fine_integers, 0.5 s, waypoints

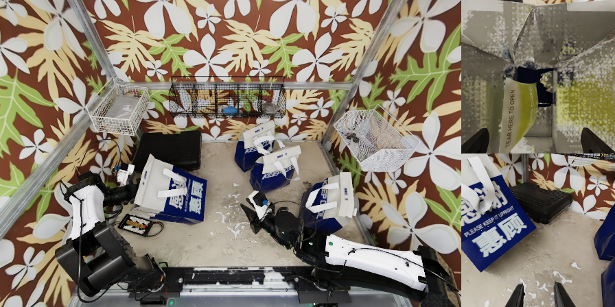R 199 -29 228, 72 65 -23, 67 -74 1, 28. L 279 344 213, 56 -65 -52, -9 -67 74, 80. Camera -97 26 839, 66 0 -75, -1 -100 -1
19908,-2870,22797,-20174,-7938,-16102,2753,27855,34357,21258,21954,2078,7209,8004

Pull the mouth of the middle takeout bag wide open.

19908,-2868,22804,-20158,-7933,-16106,2718,25910,33799,18612,20163,1336,7322,9284
